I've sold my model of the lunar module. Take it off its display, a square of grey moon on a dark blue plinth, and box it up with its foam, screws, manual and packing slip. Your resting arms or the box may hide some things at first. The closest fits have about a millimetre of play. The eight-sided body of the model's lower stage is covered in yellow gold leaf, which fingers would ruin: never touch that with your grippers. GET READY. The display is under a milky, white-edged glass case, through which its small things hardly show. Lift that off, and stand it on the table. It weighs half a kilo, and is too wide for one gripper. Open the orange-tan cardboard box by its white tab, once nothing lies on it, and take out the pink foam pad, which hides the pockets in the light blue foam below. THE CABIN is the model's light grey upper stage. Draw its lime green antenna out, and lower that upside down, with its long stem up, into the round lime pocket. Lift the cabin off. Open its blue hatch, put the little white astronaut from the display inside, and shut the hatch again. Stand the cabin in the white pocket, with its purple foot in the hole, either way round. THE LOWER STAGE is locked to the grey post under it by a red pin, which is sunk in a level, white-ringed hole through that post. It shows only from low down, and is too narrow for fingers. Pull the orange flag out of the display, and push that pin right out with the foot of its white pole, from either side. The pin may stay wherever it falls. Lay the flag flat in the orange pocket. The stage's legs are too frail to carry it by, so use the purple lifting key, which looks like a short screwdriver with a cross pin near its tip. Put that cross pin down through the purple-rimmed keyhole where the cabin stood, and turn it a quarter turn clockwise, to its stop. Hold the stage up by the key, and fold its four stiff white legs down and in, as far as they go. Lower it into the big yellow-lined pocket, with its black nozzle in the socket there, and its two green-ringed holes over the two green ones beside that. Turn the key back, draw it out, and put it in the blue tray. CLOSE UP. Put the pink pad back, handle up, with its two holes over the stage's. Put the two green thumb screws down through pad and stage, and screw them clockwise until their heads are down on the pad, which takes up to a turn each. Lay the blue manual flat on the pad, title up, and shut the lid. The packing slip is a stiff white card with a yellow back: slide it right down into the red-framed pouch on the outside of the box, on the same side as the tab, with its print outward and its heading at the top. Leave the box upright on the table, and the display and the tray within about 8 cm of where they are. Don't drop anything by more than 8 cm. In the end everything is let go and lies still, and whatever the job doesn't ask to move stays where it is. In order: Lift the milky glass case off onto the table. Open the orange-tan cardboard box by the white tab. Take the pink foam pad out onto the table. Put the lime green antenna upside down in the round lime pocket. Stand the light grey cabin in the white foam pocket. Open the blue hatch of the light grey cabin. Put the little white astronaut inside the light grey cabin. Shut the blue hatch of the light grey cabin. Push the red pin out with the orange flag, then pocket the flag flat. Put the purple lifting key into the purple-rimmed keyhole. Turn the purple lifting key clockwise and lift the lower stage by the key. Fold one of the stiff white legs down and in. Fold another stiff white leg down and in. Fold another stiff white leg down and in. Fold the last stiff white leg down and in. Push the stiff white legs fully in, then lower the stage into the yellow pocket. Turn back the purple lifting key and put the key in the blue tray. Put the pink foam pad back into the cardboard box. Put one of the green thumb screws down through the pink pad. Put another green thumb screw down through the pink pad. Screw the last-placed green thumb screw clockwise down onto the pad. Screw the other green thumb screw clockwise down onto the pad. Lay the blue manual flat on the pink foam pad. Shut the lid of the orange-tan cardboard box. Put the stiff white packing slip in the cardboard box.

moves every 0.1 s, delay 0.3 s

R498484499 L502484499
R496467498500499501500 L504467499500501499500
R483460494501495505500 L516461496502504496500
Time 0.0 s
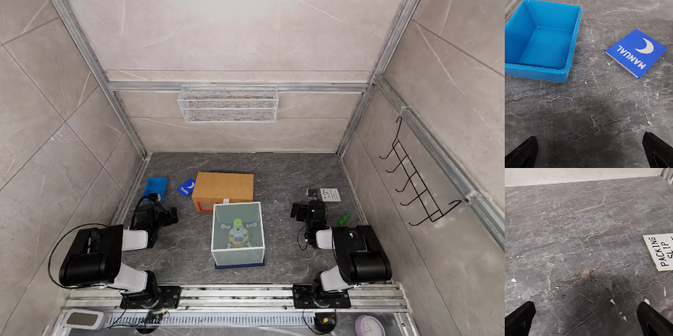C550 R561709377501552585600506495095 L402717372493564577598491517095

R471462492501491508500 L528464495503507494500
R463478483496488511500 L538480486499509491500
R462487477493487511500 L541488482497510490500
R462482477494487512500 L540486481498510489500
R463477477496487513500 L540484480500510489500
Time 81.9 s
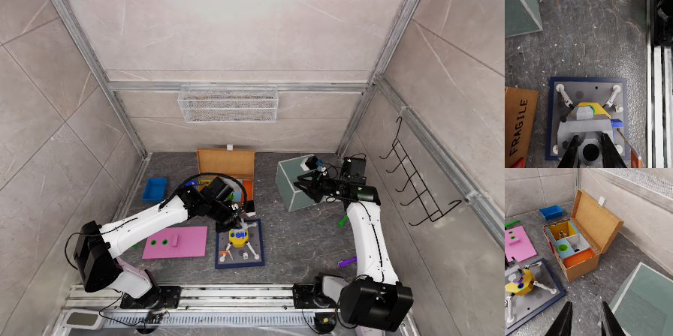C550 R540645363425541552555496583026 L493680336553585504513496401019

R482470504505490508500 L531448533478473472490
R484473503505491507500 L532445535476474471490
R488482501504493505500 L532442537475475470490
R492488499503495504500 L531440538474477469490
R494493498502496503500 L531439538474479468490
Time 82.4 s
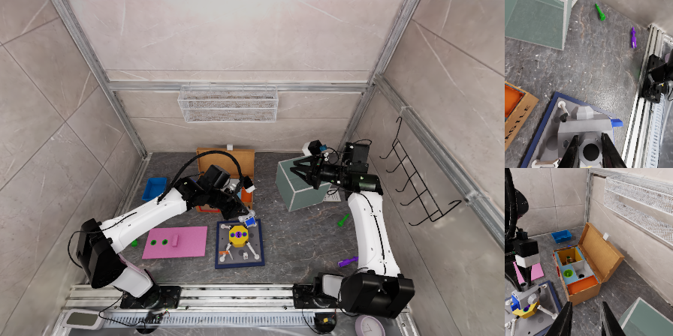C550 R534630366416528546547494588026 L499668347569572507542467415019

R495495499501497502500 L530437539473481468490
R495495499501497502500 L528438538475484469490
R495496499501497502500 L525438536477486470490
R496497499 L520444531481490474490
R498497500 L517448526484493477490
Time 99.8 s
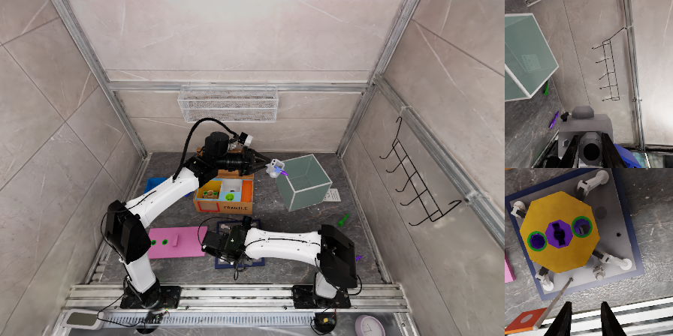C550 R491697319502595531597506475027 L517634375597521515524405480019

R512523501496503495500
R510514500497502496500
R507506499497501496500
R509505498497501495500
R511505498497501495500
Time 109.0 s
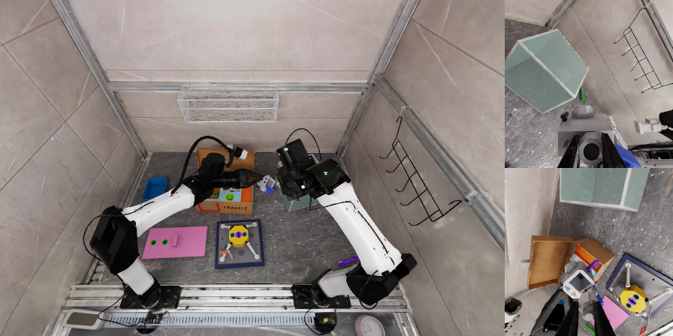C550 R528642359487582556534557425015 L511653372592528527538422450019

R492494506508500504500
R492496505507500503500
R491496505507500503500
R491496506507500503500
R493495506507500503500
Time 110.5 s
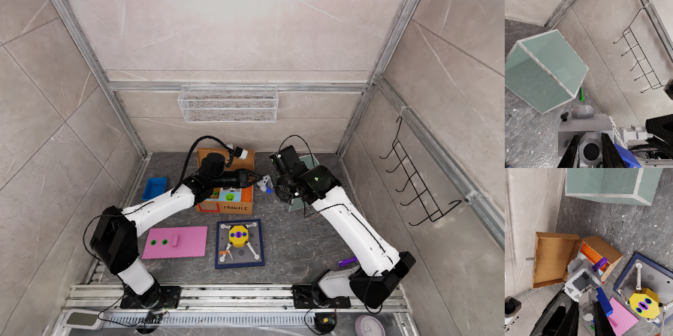C550 R524644362485578561531562428015 L511652372592528526538423450019

hold
R500502499
R500502499
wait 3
R499503502
R499505503499500500500
R498507505498501500500
R497507506
R496508508
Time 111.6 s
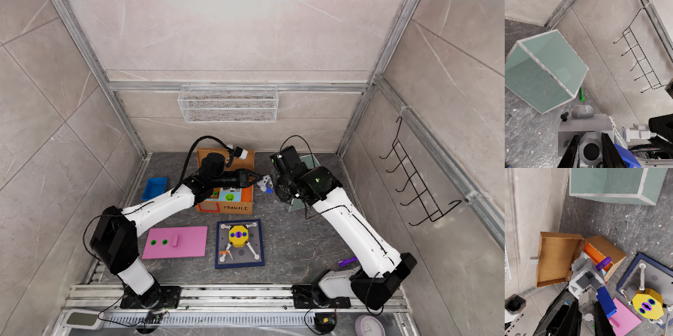C550 R523644362484577562531564429015 L511652372592528526538423450019

R496508508
R497507507
R496507507
R495507507
R495507507
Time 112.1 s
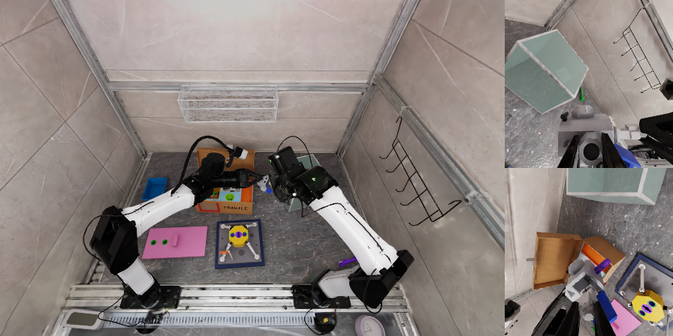C550 R523646363485577562531563429015 L511652372592528526538423450019

R495508508
R496508508
R496508507
R496508507
R495508508
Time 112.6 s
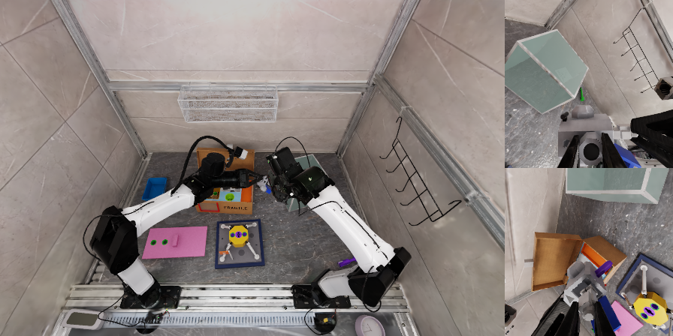C550 R522648364485577562531563429015 L511652372592528526538423450019

R496507508
R496508508
R496508508
R496508507
R496506506
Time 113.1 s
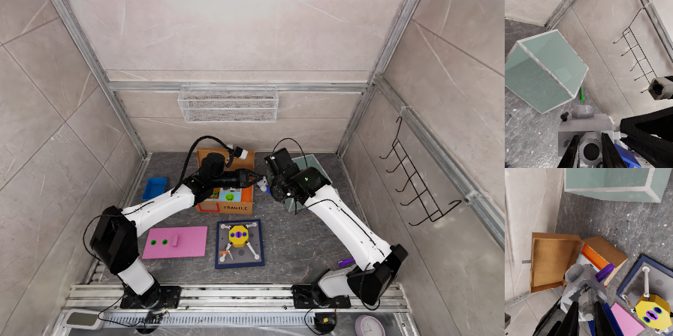C550 R520650366485577562531563429015 L511652372592528526538423450019

R497504505
R498502504
R499502503
R499503503
R499502503
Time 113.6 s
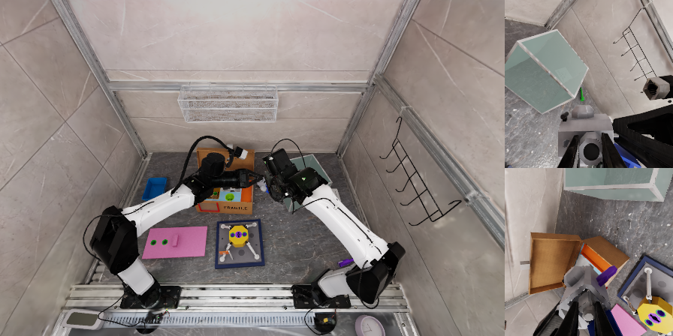C550 R520652367485577562531563429015 L511652372592528526538423450019

R499502503
R499501502
hold
hold
hold
R499499500499500501514
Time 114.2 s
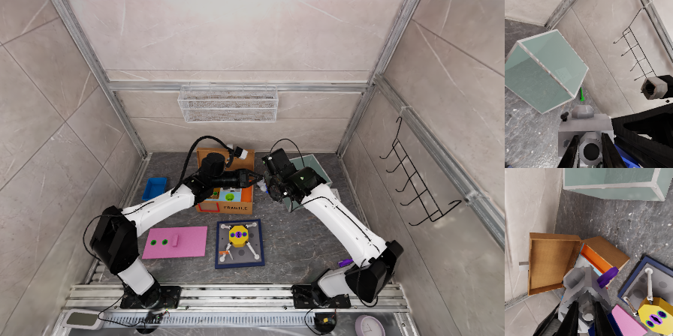C550 R519653368485578561531563428015 L511652372592528526538422450019

R499499500499500501506
hold
R499498499
R500498499
hold
hold
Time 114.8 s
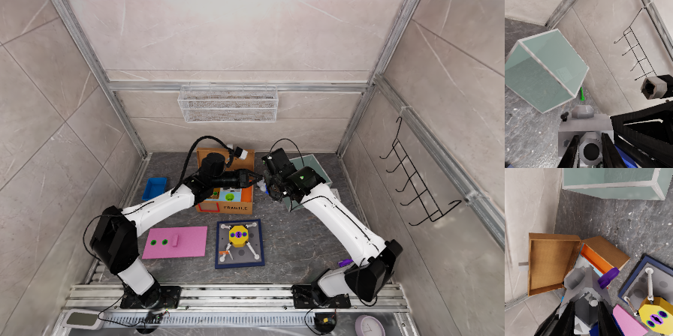C550 R519653368485578561530562428021 L511653372592529526539422450019

hold
R502500499
hold
hold
hold
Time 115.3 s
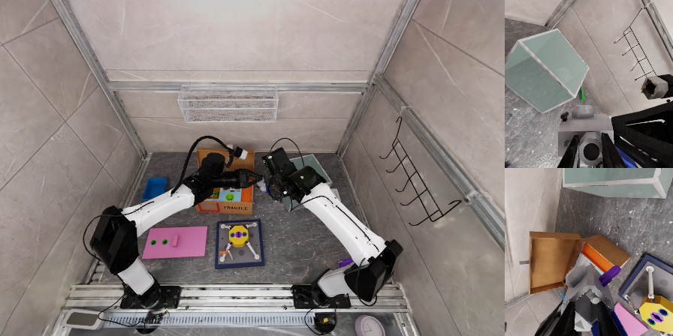C550 R519653368484578561530562428021 L511653372592529526539422450019

hold
R503495497
R505490494501499499500
R506487492503491497500
R506486490504483494500
R506486489506473491500
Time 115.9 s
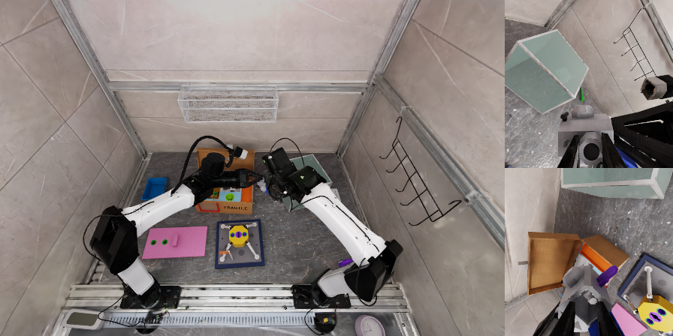C550 R519652367485578560530562427021 L511652372592528526538423450019

R504487488506466489500
R501490487507461487500
R499492487507458486500
R497492486507457486500
R497491485507456487500
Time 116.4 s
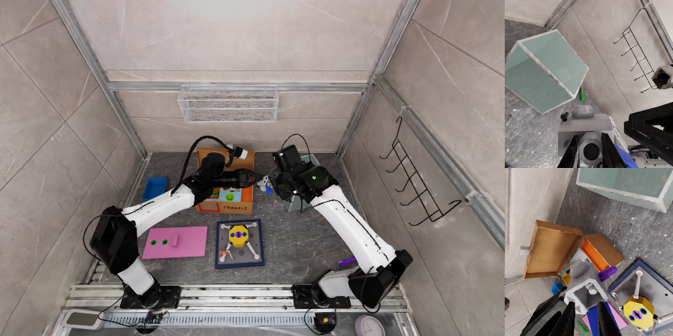C550 R522648366477577560549562439021 L511652372592528526538423450019

R495491488506467491500
R494493490505478495500
R493497492503487498500
R495498495502492499500
R496497496502494500500
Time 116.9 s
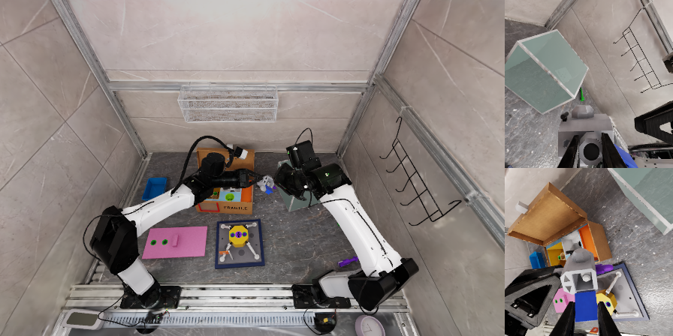C550 R523645363465578552577556469021 L511652372592528526538423450019

R497497497502496500500
R498497497501497501500
R499497498
R500498499
hold
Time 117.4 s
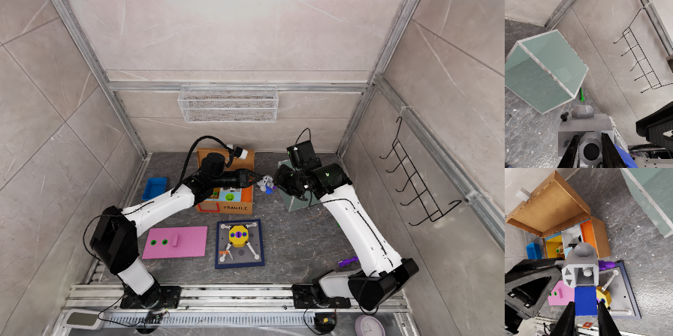C550 R522645362462578550581554477021 L511652372592528526538423450019

hold
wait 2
R496503492500501500494
R492507484500501500494
R489510477500501500491
R489511477500502499493
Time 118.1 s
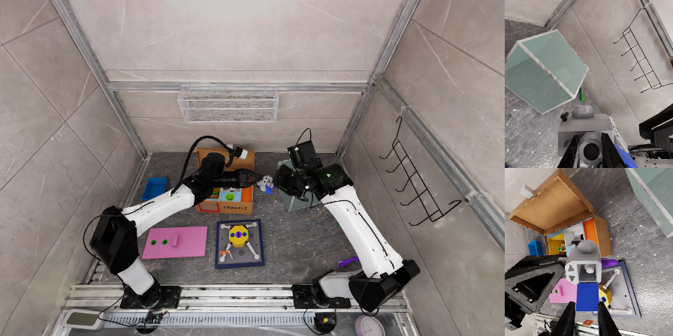C550 R522644361460577550581555478020 L511652372592528526538423450019

R490511481501504499493
R491512483501505499500
R493514493501505499495
R494515503501506500500
R495516513501506500500
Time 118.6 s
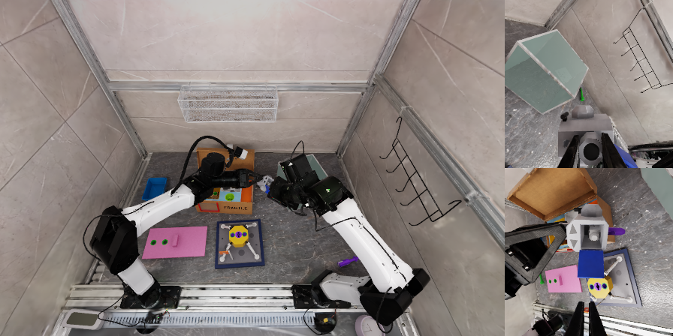C550 R516647350458577547582555482003 L511652372592528526538423450019

R493518516501505500500
R492516517501504500500
R492516517501504499504
R495512515501503499500
R498508512501503499500
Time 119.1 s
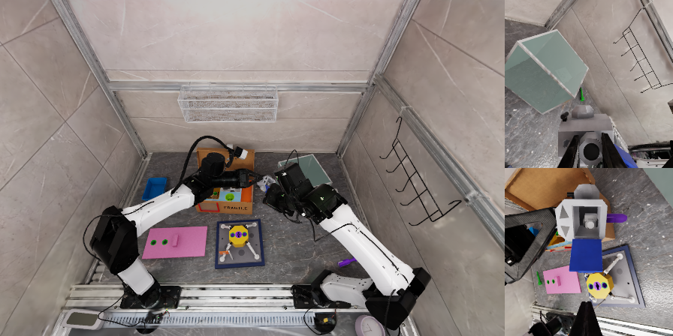C550 R514652349459577548581555481000 L511652372592528526538423450019

R502503512501503499500
R505502514
R506500516
R506498516
R504494515
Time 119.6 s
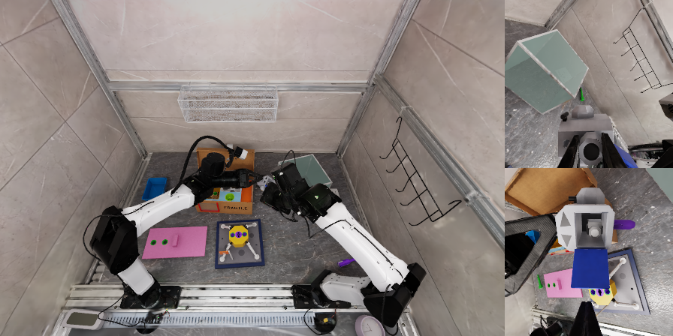C550 R513654351459577550581556480000 L511652372592528526538423450019

R504494513
R504495514
R505496516
R505497518
R506498520 L501501498
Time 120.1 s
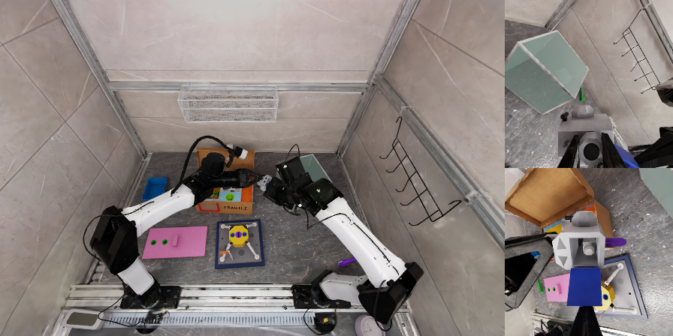C550 R515652355460577550580556479000 L511652373592528527538423450019

R505501521 L502501497
R504504522 L503500496
R501505517 L503499496
R500506517 L503497495
R500506518 L503495494
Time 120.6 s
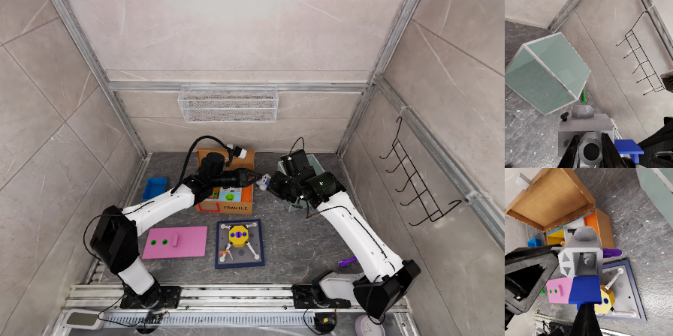C550 R518650360459576550580556479000 L510653374591529529540423451019

R499506520 L503495494
R498508521 L503494495
R497511521 L503493495501502498490
R495513520 L503492495502502498490
R495512518 L503491496502502497490
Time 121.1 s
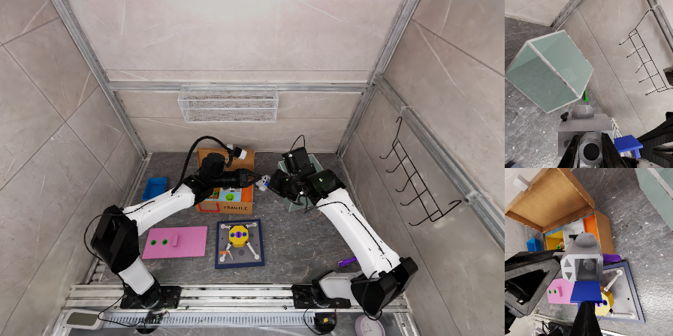C550 R518650362459577549580556479000 L510655374591531529541423452019

R495513515 L503491496503502497490
R495514512 L503491497503502497490
R494515508497499498500 L502491499503501498490
R493516505496498498500 L500492503503498498490
R492516501495497499500 L496494508503495499490
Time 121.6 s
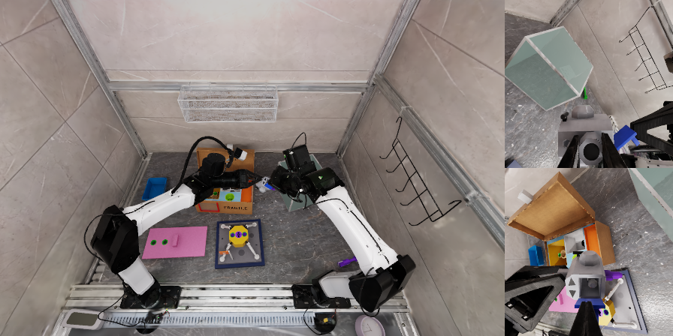C550 R519649366461575554580556479000 L510655373591531526540422452019

R491515499494497500500 L494495512503494500490
R492514497494497500500 L493496514503493500490
R493514495494497500500 L493496513503493500490
R493513494494497500500 L494496513503493500490
R493514493494497500500 L494497511502494500490
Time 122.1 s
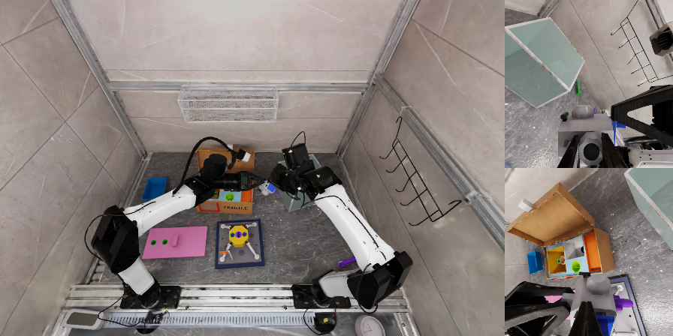C550 R520650369463574556580556479000 L512654369593529521536421450019

R493515492493497499500 L496498508501496500490
R493517490492496499500 L496499506501497500490
R493518489491496499500 L497500505
R494518489491496499500 L497500504
R494518488491496499500 L498501503
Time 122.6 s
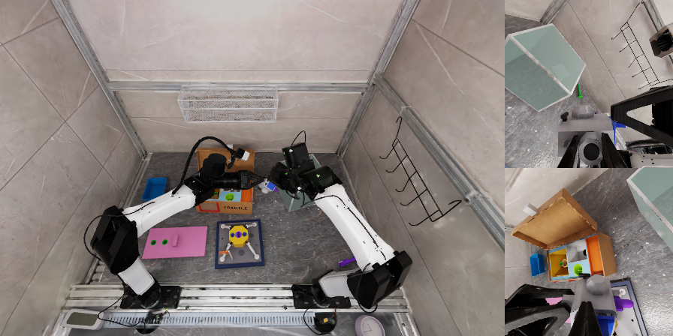C550 R519649370463572558580557480000 L512653371593528524537422449019

R494519488490496499500 L498501502
R494519488490497499500
R495518488491497499500
R495517487491497499500
R496517487491497499500
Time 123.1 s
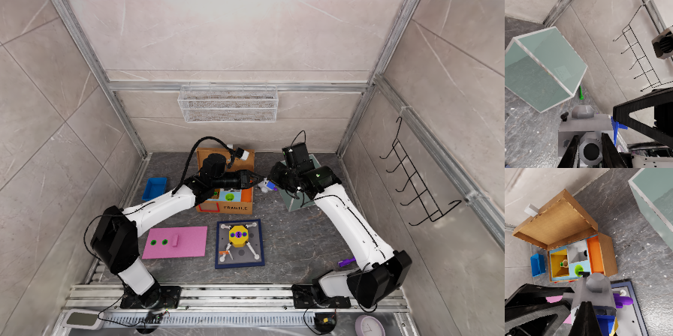C550 R519649371462572558580557481000 L512653371592529525538422450019

R496517487491497498500
R498512483491497498500
R501507480491497498500
R504500476491497499500
R506495473491497499500
R509492469491497499500 L499503501
R511490467492497499500 L499505501
R510495472493498498500 L499506500498499502490
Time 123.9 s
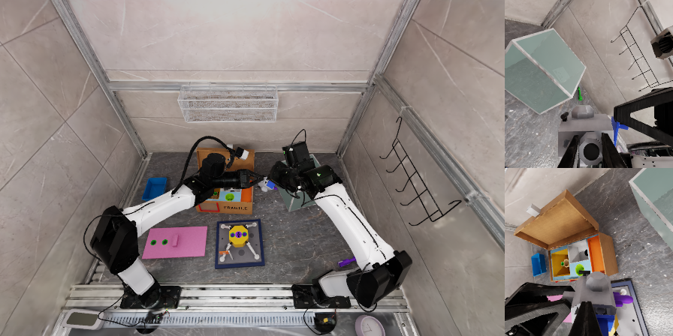C550 R519647370462572558580557481000 L512652371593527525536423448019

R508498482495499498500 L501507497497500503490
R506497492 L503510493495502503490
R505493498 L503513492495503504490
R504491502503501500500 L503513492495503504490
R504489504504502500500 L503513493495503503490
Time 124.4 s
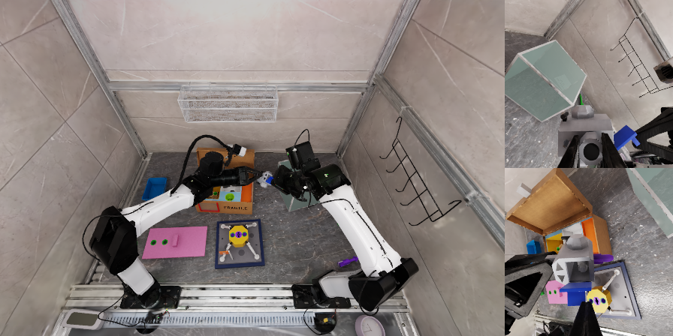C550 R521646361461578549581554478000 L510649374592524530537424447019

R504490504504502500500 L502511494496503503490
R503493503503502500500 L502508495497503502490
R503497502 L503506496498502501490
R503498502 L503504498
R502498502 L502503499
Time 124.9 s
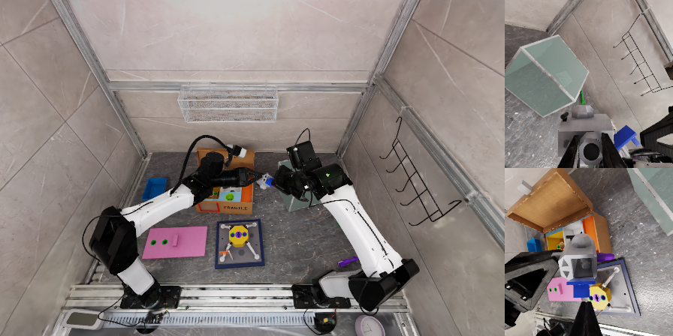C550 R521645360460578548581555478000 L510651373592527529539423450019

R502498501 L502503500
R501498501 L501503501
L501503501
L501503501
L501502501
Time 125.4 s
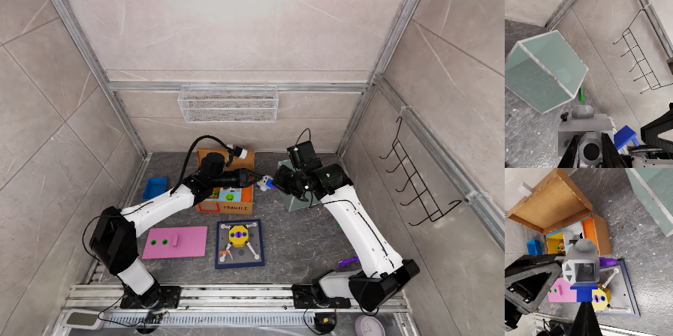C550 R521645361461578549581554478000 L511652372592528527538422450019

L501502501
L500502501
L500502501
hold
hold
R496504492
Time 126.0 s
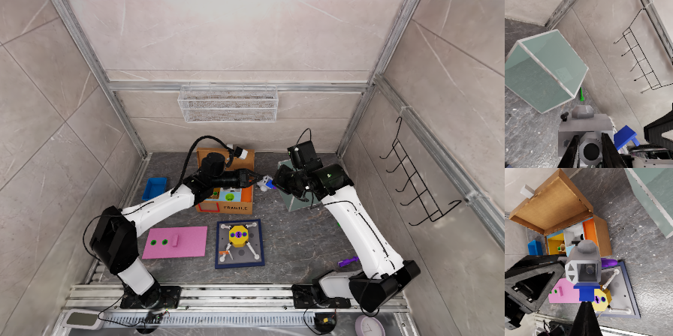C550 R522644361461577550581555479000 L511652372592528527538422450019

R492507484
R489511477
R488513473
R489513475500502499500
R490513477500503499500
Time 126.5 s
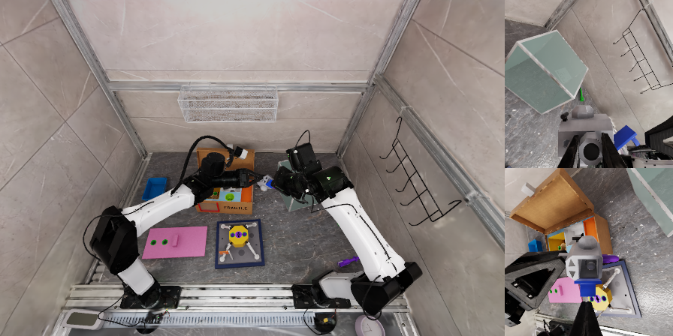C550 R520645358460577550581555479000 L511652372592528527538422450019

R492515488500504499500
R494517499499504499500
R495519509499504499500
R493521512
R492521512
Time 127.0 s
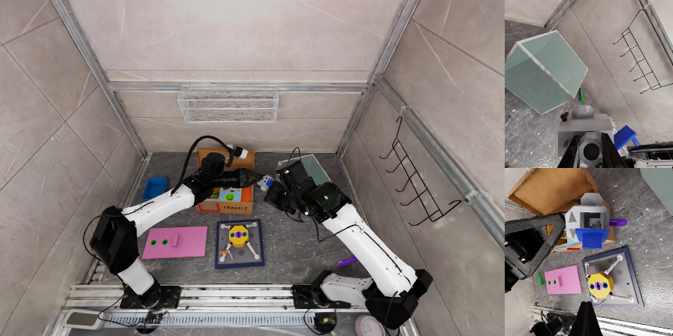C550 R515648348460577550581555481000 L511652372592528527538422450019

R492520512
R495514510
R498510508
R502506507
R505504509
